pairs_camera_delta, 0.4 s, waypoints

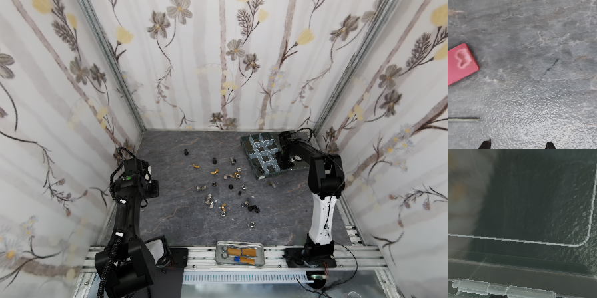R 328 95 1040, 8 48 87, 29 83 -48, 23. L -321 188 806, -7 30 95, 98 -13 12, 39. Camera 884, 2 -63 -77

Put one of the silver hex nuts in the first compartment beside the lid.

R: position x=+0 y=-1 z=-2 rotation rx=-0.1 ry=+0.1 rz=+0.5 grip=+15 | L: position x=+0 y=+0 z=+0 rotation rx=+0.1 ry=+0.1 rz=+0.2 grip=+1
